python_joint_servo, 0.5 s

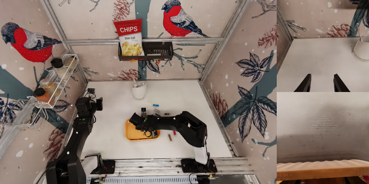R joints 61 116 72 -30 27 55, 274 19 17, 50 -1 -86, 1 -100 1, 64. L joints 9 63 37 3 12 4, 366 323 213, 92 -6 -39, -6 -100 1, 37. Camera -109 55 858, 63 0 -77, -1 -100 -1
right.servo_j([1.059, 2.025, 1.249, -0.517, 0.465, 0.957])
right.gripper.move(0.064)
left.servo_j([0.153, 1.097, 0.641, 0.056, 0.203, 0.061])
left.gripper.move(0.037)

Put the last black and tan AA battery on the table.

right.servo_j([1.054, 2.033, 1.253, -0.509, 0.447, 0.944])
right.gripper.move(0.065)
